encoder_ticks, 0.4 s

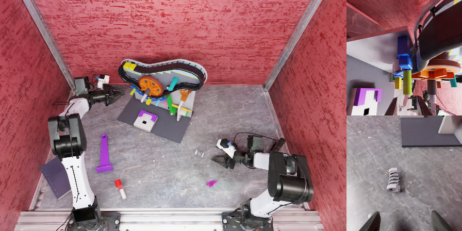R joints -8 92 28 2 -56 -60, 287 -214 46, 39 77 -51, 90 -43 4, 61. L joints 10 131 99 -8 72 -42, 550 241 169, 39 -90 -20, -8 -25 97, 24. Camera -132 21 962, 57 -3 -82, -1 -100 3
1951,3097,2367,2067,1411,1362,61,2167,3536,3177,1957,2868,1566,24

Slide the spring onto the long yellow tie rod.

1968,3086,2350,2056,1400,1377,62,2167,3536,3177,1957,2868,1566,24
